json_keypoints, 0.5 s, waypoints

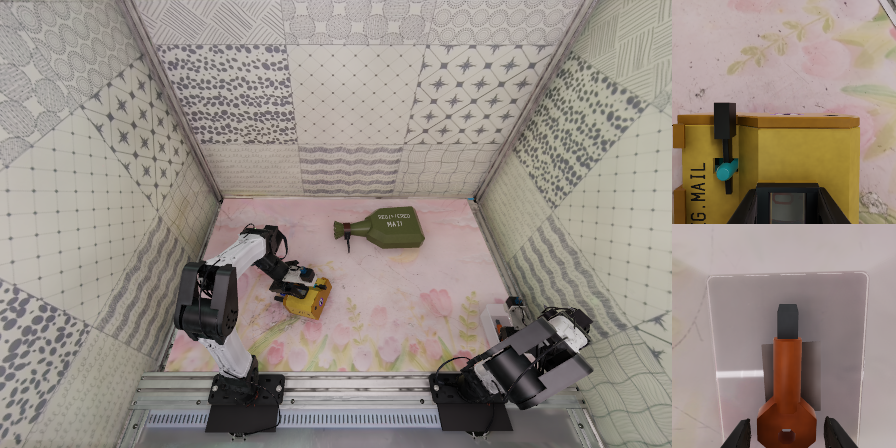R 117 -457 31, 25 -1 -97, -3 -100 0, 43. L 247 165 97, -22 -60 -77, -94 35 0, 34. Camera -128 62 882, 63 0 -77, 0 -100 0
{"right": {"points": [86.9, -455.8, 146.7, 118.0, -425.3, 30.5, 116.0, -488.7, 30.7]}, "left": {"points": [274.1, 236.5, 189.4, 222.1, 174.2, 97.0, 272.5, 155.3, 97.0]}}

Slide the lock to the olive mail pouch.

{"right": {"points": [88.3, -457.6, 148.0, 120.0, -427.8, 31.9, 118.1, -489.9, 32.1]}, "left": {"points": [273.8, 235.9, 190.0, 237.9, 168.2, 97.0, 256.7, 161.3, 97.0]}}
